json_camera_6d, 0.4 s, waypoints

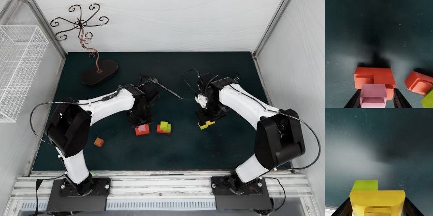R 197 57 845, 1 50 86, 93 -32 18, 63. L -92 72 883, 3 48 88, 96 -25 10, 44. Camera 861, -1 -50 -87
{"right": {"position": [0.197, 0.057, 0.845], "rotation": [-0.369, -0.801, 0.471, 0.929, -0.325, 0.176], "gripper": 0.063}, "left": {"position": [-0.092, 0.072, 0.883], "rotation": [-0.266, -0.841, 0.471, 0.964, -0.247, 0.102], "gripper": 0.044}}

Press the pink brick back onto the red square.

{"right": {"position": [0.197, 0.057, 0.845], "rotation": [-0.369, -0.801, 0.471, 0.929, -0.325, 0.176], "gripper": 0.023}, "left": {"position": [-0.074, 0.065, 0.821], "rotation": [-0.157, -0.977, 0.146, 0.986, -0.148, 0.071], "gripper": 0.057}}
